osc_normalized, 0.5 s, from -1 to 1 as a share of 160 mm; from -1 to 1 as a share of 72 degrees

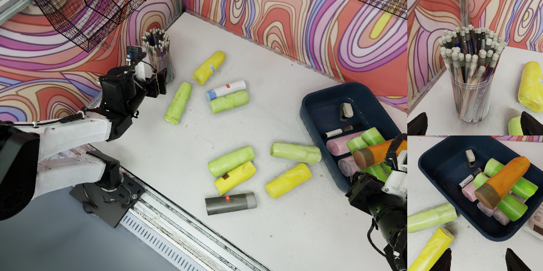R 323 -263 202, 71 7 -70, 9 -100 -1, 55. L 332 388 143, 90 34 -29, 35 -94 1, 91. Camera 42 -5 699, 32 22 -92, 55 -84 -1

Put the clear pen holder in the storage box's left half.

[-0.003, 0.005, -0.003, 0.003, -0.001, 0.004, -0.21, 0.218, 0.110, -0.007, 0.013, -0.034, -0.003, -1.00]
